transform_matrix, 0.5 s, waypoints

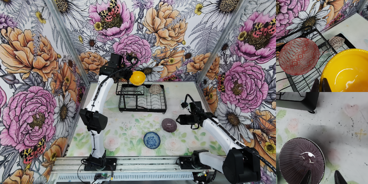R 255 -238 111, 37 32 -87, 15 -95 -28, 33. L 491 110 353, 61 -51 -61, -62 -79 4, 4. Camera -129 70 892, 64 -1 -77, -1 -100 0
right matrix: 0.917 0.150 0.369 0.255 0.027 -0.948 0.318 -0.238 0.397 -0.282 -0.873 0.111; gripper: 0.033
left matrix: 0.501 -0.615 0.608 0.491 -0.353 -0.787 -0.505 0.110 0.790 0.038 -0.612 0.353; gripper: 0.004

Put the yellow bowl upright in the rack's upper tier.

right matrix: 0.917 0.151 0.370 0.255 0.027 -0.947 0.319 -0.237 0.398 -0.282 -0.873 0.111; gripper: 0.034
left matrix: 0.555 -0.692 0.462 0.498 -0.434 -0.714 -0.549 0.155 0.710 0.104 -0.696 0.287; gripper: 0.000
